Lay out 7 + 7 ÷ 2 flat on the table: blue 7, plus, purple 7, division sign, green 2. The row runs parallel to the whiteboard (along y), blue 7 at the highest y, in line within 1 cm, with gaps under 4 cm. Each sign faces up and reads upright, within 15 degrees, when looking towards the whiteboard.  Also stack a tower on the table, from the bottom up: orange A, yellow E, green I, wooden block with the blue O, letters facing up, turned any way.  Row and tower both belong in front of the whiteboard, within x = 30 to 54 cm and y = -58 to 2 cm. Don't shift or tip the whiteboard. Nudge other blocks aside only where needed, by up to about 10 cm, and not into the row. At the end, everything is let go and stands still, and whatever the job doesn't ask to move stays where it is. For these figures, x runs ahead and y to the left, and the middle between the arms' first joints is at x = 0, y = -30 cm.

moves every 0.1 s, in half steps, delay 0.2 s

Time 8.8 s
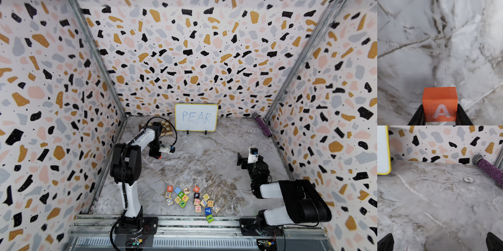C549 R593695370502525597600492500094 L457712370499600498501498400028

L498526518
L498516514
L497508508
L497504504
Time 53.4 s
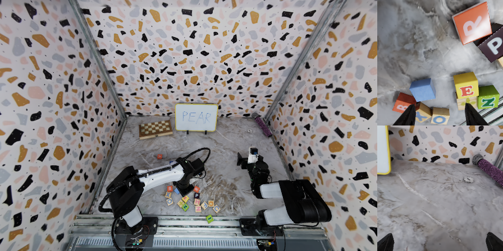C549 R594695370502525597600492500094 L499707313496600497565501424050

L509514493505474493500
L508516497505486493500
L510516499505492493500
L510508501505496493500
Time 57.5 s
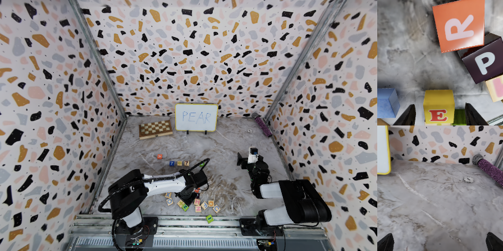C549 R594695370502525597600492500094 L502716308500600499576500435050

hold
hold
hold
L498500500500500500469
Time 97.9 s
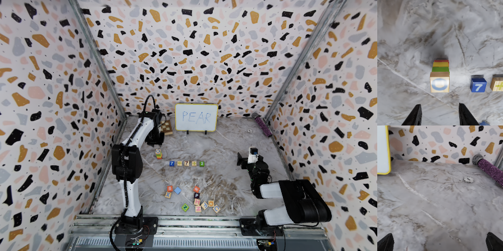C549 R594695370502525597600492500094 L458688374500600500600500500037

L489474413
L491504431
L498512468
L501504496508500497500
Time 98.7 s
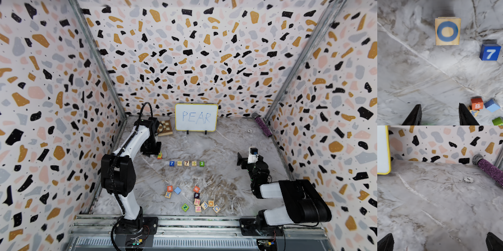C549 R594695370502525597600492500094 L455688358500600496600500499037

L502482504506500497500
L502482504506500497500
L500486502
L500490502
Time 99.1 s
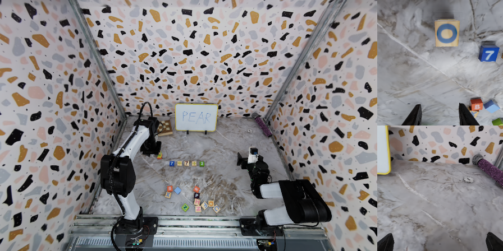C549 R594695370502525597600492500094 L456687358500600498600500499037

L500496502
hold
hold
hold
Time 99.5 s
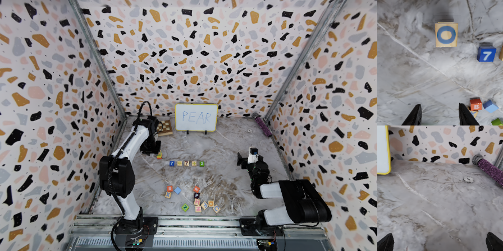C549 R594695370502525597600492500094 L456686359500600500600500499037

hold
hold
hold
hold
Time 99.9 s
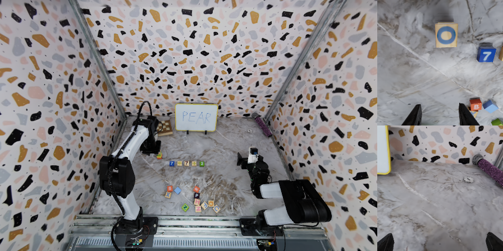C549 R594695370502525597600492500094 L456686359500600500600500499037

hold
hold
hold
hold
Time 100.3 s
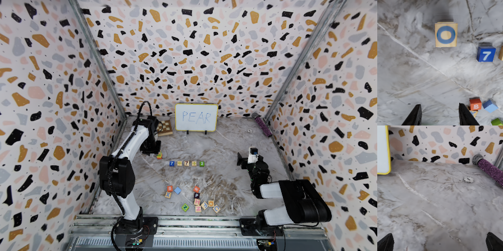C549 R594695370502525597600492500094 L456686359501600500600499499037

hold
hold
hold
hold
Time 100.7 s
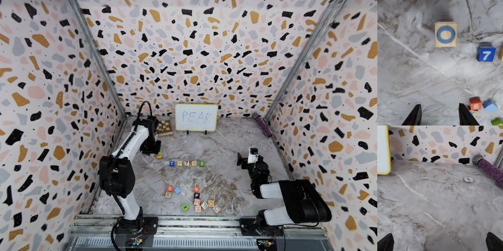C549 R594695370502525597600492500094 L456686359501600500600499499037

done
